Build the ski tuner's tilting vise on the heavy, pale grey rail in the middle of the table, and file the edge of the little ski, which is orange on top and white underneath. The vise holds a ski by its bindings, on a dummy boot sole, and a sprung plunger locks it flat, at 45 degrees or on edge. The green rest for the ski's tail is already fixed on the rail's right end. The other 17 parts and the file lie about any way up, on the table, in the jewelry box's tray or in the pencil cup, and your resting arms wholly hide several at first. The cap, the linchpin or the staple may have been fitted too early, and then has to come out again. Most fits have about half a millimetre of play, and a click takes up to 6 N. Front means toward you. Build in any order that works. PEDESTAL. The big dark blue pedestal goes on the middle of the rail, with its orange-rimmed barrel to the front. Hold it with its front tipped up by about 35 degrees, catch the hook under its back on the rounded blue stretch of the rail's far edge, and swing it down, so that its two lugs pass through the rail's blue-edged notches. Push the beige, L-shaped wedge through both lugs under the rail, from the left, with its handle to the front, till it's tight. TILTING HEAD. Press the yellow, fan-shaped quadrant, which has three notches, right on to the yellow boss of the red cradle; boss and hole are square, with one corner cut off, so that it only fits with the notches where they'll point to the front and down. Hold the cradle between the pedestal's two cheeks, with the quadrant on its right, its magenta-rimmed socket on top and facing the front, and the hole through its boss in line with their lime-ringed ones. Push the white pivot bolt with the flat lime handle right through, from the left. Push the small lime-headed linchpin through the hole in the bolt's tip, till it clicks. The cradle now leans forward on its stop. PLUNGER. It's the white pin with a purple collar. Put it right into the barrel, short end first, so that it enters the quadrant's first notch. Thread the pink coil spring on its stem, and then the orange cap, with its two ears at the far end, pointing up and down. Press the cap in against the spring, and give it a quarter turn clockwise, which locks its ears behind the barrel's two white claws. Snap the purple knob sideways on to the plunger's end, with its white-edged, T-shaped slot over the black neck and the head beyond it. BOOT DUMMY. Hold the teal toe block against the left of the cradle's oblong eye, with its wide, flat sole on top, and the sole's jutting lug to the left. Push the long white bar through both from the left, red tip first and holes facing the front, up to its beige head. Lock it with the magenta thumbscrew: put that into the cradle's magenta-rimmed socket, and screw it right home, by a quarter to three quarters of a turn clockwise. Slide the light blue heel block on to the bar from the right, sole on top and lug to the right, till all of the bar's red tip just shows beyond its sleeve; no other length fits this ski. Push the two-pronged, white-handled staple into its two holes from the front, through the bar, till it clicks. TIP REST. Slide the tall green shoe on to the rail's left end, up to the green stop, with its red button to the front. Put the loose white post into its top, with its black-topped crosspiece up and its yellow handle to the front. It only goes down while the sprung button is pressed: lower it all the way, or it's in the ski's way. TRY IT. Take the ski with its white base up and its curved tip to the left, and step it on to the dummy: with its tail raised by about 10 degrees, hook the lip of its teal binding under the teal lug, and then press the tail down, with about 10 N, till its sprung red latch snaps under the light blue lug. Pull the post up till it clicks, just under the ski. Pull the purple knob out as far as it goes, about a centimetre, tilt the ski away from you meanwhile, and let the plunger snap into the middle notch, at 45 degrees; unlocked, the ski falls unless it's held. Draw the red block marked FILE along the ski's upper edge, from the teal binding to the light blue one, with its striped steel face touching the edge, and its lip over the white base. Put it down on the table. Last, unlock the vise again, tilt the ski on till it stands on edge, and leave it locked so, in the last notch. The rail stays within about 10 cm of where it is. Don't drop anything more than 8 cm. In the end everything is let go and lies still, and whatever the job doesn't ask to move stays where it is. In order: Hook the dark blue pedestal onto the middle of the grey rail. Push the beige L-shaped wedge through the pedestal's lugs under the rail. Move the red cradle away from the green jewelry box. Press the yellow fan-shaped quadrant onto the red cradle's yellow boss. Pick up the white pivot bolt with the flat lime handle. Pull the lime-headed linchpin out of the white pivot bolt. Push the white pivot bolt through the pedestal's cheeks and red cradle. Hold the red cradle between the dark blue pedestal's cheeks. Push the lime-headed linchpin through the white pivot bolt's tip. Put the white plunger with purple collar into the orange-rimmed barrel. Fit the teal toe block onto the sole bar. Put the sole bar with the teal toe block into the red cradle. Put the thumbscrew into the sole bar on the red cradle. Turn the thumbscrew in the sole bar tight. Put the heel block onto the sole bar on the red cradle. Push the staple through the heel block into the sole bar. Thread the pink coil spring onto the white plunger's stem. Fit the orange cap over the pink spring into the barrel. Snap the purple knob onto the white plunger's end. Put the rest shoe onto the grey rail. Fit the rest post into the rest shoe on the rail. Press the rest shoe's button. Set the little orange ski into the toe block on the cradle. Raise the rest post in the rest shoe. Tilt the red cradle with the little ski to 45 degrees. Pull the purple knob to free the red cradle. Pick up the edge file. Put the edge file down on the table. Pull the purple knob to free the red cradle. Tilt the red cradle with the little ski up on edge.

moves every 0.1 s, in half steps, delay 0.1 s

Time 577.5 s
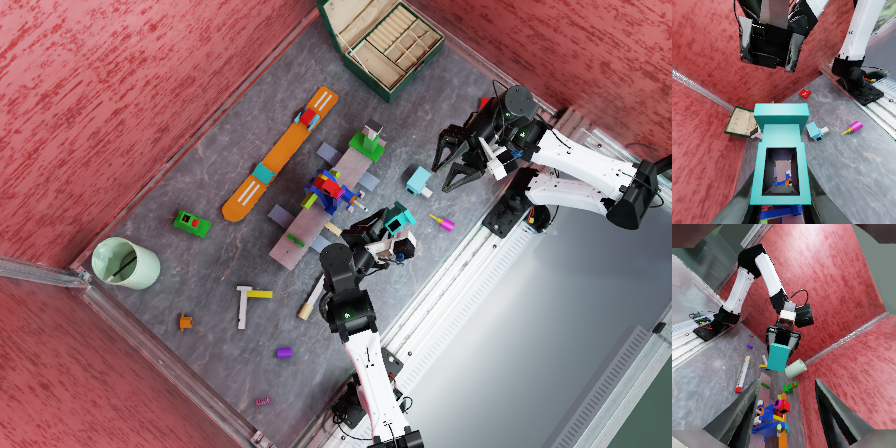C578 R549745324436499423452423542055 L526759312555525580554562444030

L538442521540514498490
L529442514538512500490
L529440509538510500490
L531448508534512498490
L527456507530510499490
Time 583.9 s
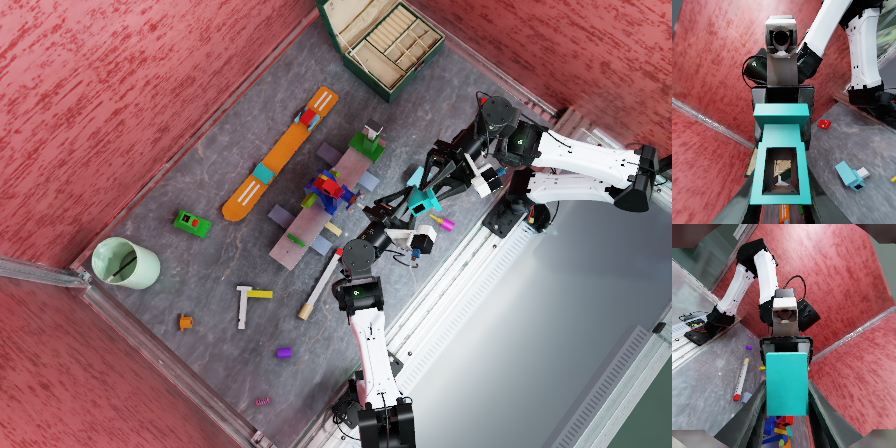C578 R542745316434501425450425543036 L537750319566499576550576458030

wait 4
L500500500500500500516
L500498500500500500516
L500500500500500500514
hold
hold
hold
L477502480
L457504459498498499500
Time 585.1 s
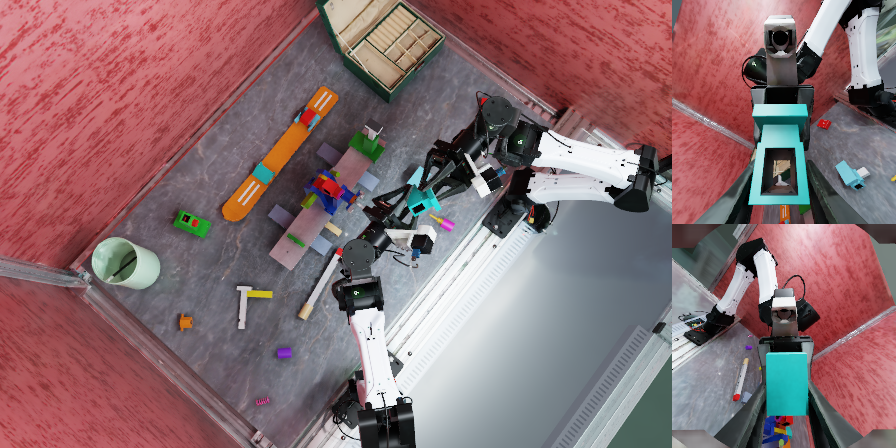C578 R542745316433501425450425543036 L537750319566499575549576457044

L458502455
L461508445494498498500
L466522443488498498500
L463536446482496496500
L460546447478494495500
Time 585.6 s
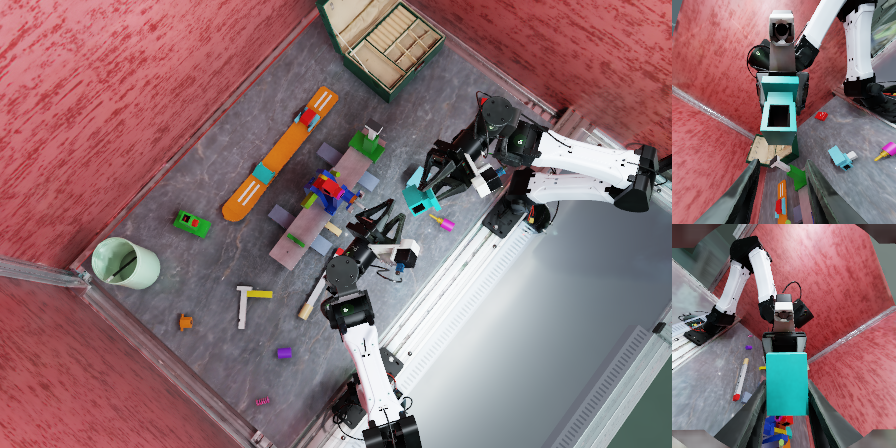C578 R542745316433501425450425543036 L526754311561503579553573456044

L462554448475494494500
L459564445472492495500
L472548455478496495500
L475552454477496495500
L471556453475496494500
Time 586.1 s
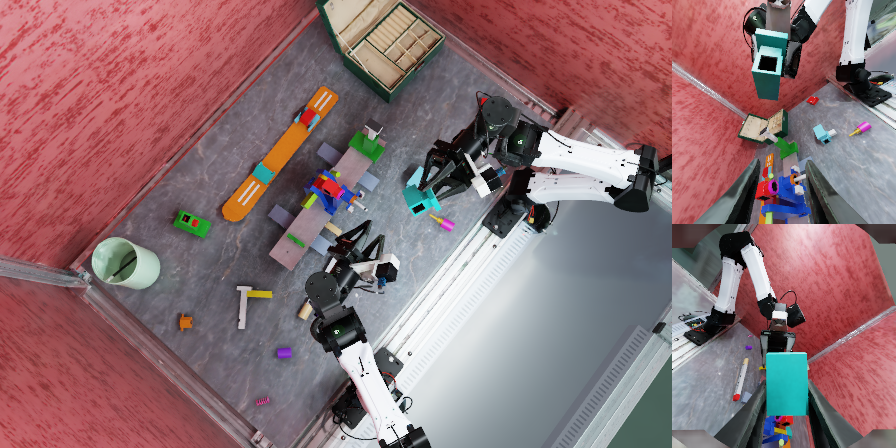C578 R542745316433501425450425543036 L518764303555513582558565451044

L463566446471494493500
L477552455477496495500
L482554452477498493500
L479554449477496493500
L466558443475494492500
